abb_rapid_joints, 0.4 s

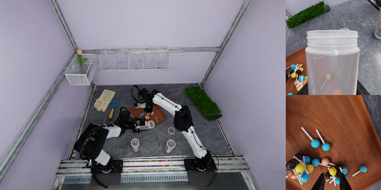R joints 40 140 130 -71 1 -40, 391 26 58, 12 9 -99, 98 -18 11, 24. L joints -25 88 27 24 48 50, 246 48 82, 16 -90 -40, -95 -3 -31, 55. Camera -130 74 894, 64 -1 -77, -2 -100 0
T_ROB_R: MoveAbsJ [40.4,140.2,130.1,-71.2,1.1,-40.3], vmax, fine, tool0;
T_ROB_R: g_MoveTo 24.3;
T_ROB_L: MoveAbsJ [-24.8,88.3,27.5,23.6,48.5,50.0], vmax, fine, tool0;
T_ROB_L: g_MoveTo 54.7;

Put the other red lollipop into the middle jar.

T_ROB_R: MoveAbsJ [40.3,140.2,130.2,-71.5,0.5,-40.4], vmax, fine, tool0;
T_ROB_R: g_MoveTo 24.2;
T_ROB_L: g_MoveTo 40.3;
